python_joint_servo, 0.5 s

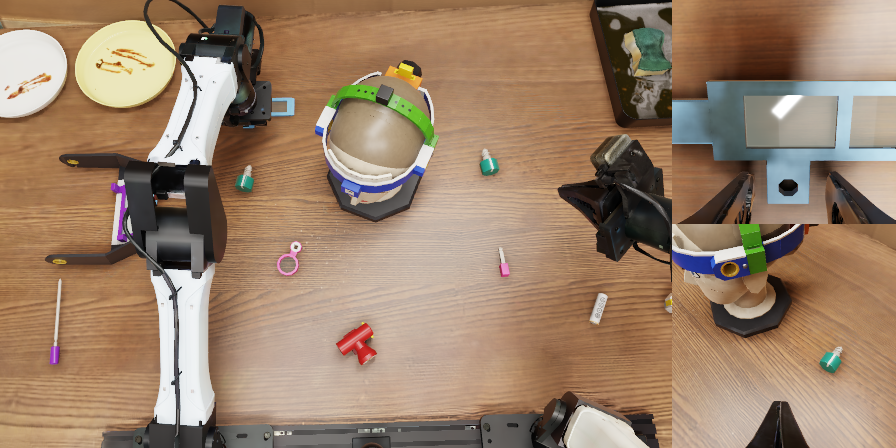R joints -27 72 60 -55 -52 -60, 296 -250 220, 57 58 -58, 71 -71 -1, 0. L joints -6 149 132 -64 -3 -6, 539 195 19, 18 2 -98, -3 -100 -2, 36. Camera 36 34 888, 33 1 -94, -3 -100 -3
right.servo_j([-0.466, 1.261, 1.039, -0.959, -0.904, -1.052])
right.gripper.move(0.000)
left.servo_j([-0.105, 2.596, 2.311, -1.114, -0.044, -0.098])
left.gripper.move(0.036)

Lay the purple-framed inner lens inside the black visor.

left.servo_j([-0.103, 2.597, 2.302, -1.106, -0.047, -0.096])
left.gripper.move(0.000)
